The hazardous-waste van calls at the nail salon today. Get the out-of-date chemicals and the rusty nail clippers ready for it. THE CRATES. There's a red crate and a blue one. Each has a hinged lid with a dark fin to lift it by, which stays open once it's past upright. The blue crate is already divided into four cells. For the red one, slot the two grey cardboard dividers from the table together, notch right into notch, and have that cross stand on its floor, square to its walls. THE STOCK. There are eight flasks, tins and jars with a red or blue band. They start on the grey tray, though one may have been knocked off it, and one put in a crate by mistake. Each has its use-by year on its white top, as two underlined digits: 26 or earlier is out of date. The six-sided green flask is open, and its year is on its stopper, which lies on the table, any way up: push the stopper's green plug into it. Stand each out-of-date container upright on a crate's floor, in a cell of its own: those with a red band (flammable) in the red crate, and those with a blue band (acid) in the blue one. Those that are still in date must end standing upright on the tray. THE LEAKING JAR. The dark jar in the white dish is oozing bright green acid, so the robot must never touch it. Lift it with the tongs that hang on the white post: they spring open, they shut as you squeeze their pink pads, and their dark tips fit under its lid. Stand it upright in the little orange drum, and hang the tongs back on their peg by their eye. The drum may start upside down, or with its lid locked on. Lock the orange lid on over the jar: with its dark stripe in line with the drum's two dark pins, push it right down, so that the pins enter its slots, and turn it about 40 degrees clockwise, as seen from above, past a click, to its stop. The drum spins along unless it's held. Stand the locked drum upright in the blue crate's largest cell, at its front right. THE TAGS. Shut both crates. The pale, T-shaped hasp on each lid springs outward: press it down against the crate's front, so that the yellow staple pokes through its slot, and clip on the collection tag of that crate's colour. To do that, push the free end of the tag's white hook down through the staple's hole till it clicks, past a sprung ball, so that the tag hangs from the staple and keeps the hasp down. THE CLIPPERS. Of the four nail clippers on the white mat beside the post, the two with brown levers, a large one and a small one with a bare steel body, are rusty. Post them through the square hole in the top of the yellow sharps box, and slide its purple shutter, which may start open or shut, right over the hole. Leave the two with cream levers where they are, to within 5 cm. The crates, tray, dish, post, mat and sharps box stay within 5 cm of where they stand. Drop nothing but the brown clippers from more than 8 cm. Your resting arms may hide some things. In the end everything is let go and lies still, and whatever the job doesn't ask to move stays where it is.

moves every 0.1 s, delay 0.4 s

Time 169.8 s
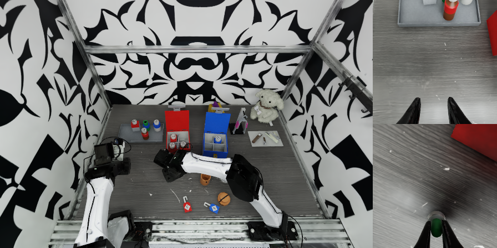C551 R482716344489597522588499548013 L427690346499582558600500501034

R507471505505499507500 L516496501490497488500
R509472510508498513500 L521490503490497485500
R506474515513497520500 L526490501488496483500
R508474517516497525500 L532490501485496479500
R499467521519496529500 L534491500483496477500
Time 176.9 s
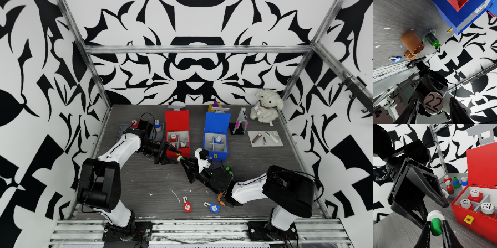C551 R493676346423501564561535571013 L492677347590541489537438569039

hold
L500500500499500500495
L500500500499500500495
L500500500499500500492
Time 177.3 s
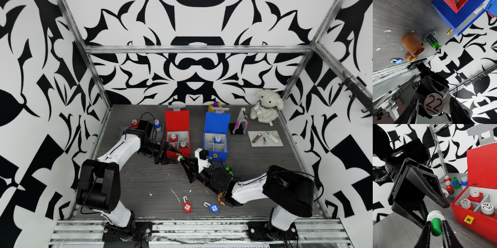C551 R493676346423501564561535571013 L491677347590543489538437568039

L500500500499500500492
L500500500500500500492
L500500500500500500492
L500500500500500500492
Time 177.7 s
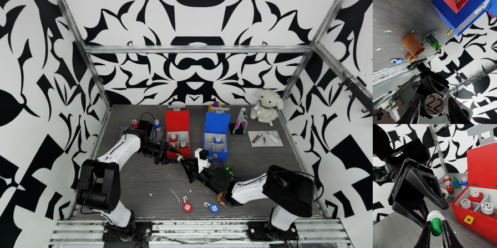C551 R493676346423501564560535571013 L491677347590543489538437568034

L500500500500500500492
L500500500500500500495
L500500501500500500495
L500500500500500500506
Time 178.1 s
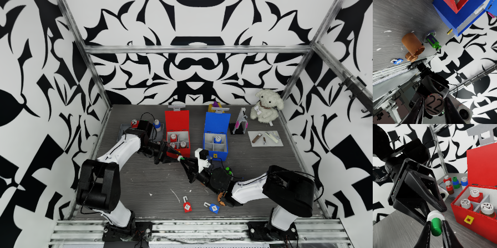C551 R493676346423501564561535571013 L491677347590543489538437568025

hold
hold
hold
L500500501500500500514
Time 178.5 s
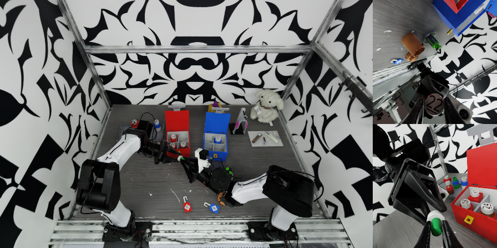C551 R493676346423501564561535571013 L491677347590543489538437568025

L500500501500500500508
hold
hold
hold
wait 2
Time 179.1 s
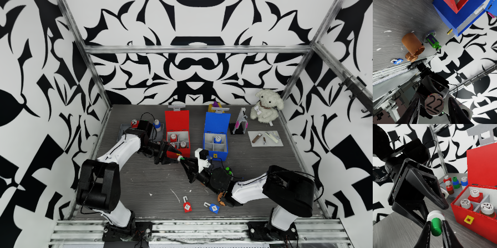C551 R493676346423501564561535571013 L491677347590543489538437568034

L503499499
L505499497
L505499497
L502499497
L500499497
L499500497
L499500497
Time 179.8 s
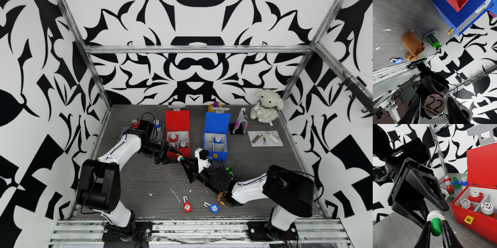C551 R493676346423501564561535571013 L492677346590543489538438568033

L499500497
L500499498
hold
hold
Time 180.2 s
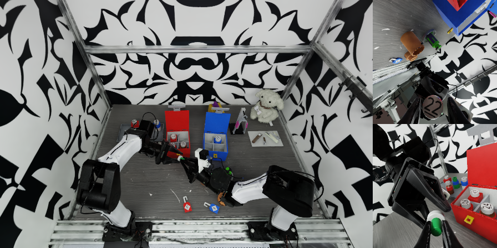C551 R493676346423501564561535571013 L493677346590543489538438569033

hold
hold
hold
hold
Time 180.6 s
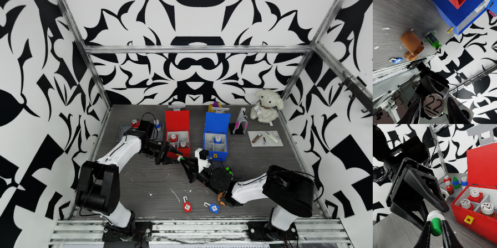C551 R493676346423501564561535571013 L493677346590543489538437568033

L500500500500500500495
L500500500500500500495
L500500500500500500492
L500500500500500500492
L500500500500500500492
L500500500500500500492
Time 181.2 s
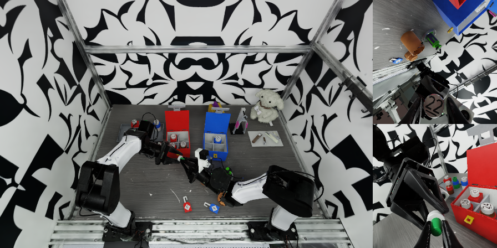C551 R493676346423501564561535571013 L493677346590543489538437568029

L500500500500500500495
L500500500500500500506
hold
hold
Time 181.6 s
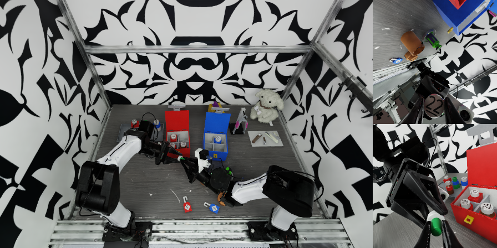C551 R493676346424501564561535571013 L493677346590543489538437568025

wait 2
R499500500500500500514
R500500500500500500513
R500500500500500500509
hold
